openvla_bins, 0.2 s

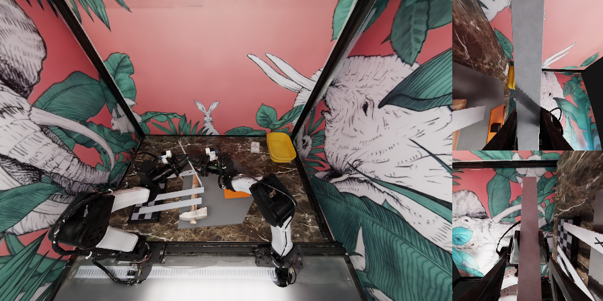R -170 61 711, -97 -19 16, 0 65 76, 58. L -202 42 735, 73 -50 46, 1 -66 -75, 30. Camera 796, 1 -64 -77

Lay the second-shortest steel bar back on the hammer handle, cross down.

128 128 128 128 129 128 45 128 128 128 128 128 128 0
